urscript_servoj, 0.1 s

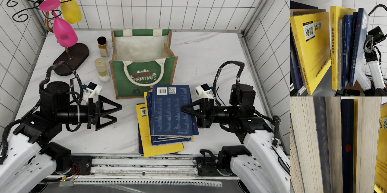R joints 3 41 18 -14 -80 54, 143 -133 179, 9 99 -11, -3 -11 -99, 54. L joints -24 34 24 -19 53 -67, 134 98 188, 16 -94 -31, 7 -30 95, 84. Camera -118 0 752, 49 0 -87, 1 -100 0
servoj([0.0499, 0.7137, 0.3125, -0.2501, -1.3910, 0.9464]) # right
rq_move(107) # right
servoj([-0.4163, 0.5886, 0.4189, -0.3387, 0.9164, -1.1737]) # left
rq_move(22) # left

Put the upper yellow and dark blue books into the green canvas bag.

servoj([0.1750, 0.5112, 0.4253, -0.2501, -1.1774, 1.2173]) # right
rq_move(168) # right
servoj([-0.3034, 0.5600, 0.4748, -0.4346, 1.0569, -1.1081]) # left
